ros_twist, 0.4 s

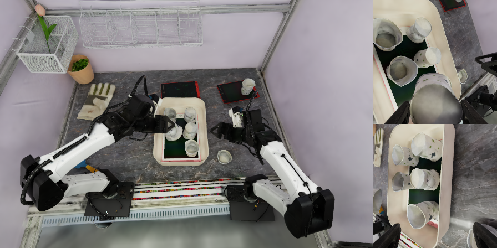R 228 -164 153, 41 58 -71, 9 -79 -60, 91. L 226 67 213, 38 -60 -71, -26 -80 54, 56. Camera -171 -7 916, 50 -1 -87, 2 -100 2

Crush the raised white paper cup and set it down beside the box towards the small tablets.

right_twist: {linear: {x: 0.104, y: 0.061, z: 0.036}, angular: {x: 0.62, y: 0.12, z: -0.11}}
right_gripper: {position: 0.092}
left_twist: {linear: {x: 0.091, y: 0.002, z: -0.011}, angular: {x: -0.67, y: 0.17, z: 0.20}}
left_gripper: {position: 0.049}
